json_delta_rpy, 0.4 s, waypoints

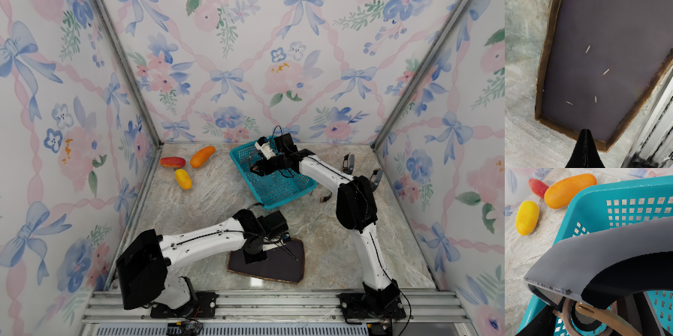R 503 64 112, 33 66 -67, 67 -67 -32, 67. L 150 82 106, 18 -6 -98, -97 -20 -17, 0. Camera -125 106 871, 63 -2 -77, 0 -100 2

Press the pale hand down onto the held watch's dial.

{"right": {"position": {"x": 76.0, "y": 1.1, "z": -17.1}, "rotation": {"roll": 0.3, "pitch": -19.2, "yaw": -1.9}, "grip": 0.67}, "left": {"position": {"x": -3.3, "y": 0.5, "z": -14.5}, "rotation": {"roll": 2.3, "pitch": 6.0, "yaw": 0.6}}}
